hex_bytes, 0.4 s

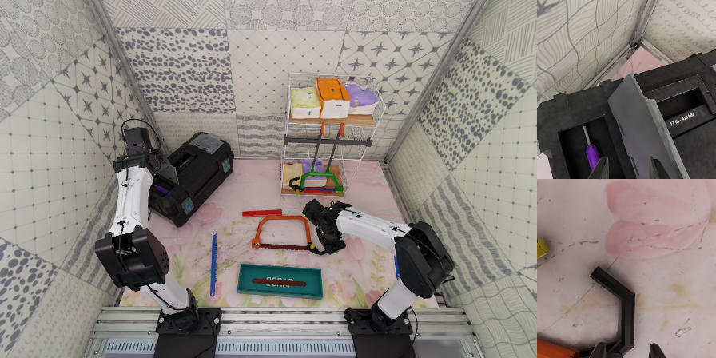R 241 827 357, 24 97 10, 35 1 -94, 31. L -398 611 558, -31 71 63, 77 -20 60, 30. Camera 894, 1 78 63, 100 -1 0

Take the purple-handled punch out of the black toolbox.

800800800800800800A7B7C27CB82DA095BC62BAD6
